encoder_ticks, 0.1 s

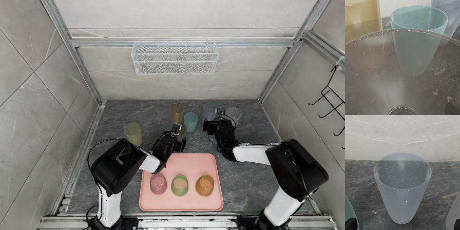R joints 24 104 45 40 23 7, 471 -164 139, 95 1 -30, 1 -100 1, 92. L joints -38 113 43 49 -9 -3, 409 30 78, 83 -42 -37, -45 -89 0, 77. Camera -46 64 800, 64 0 -77, 0 -100 0
2325,3231,2564,2506,2306,2124,92,1620,3339,2537,2603,1944,2016,77

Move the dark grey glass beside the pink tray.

2325,3231,2564,2506,2306,2124,92,1620,3337,2537,2590,1939,2015,35
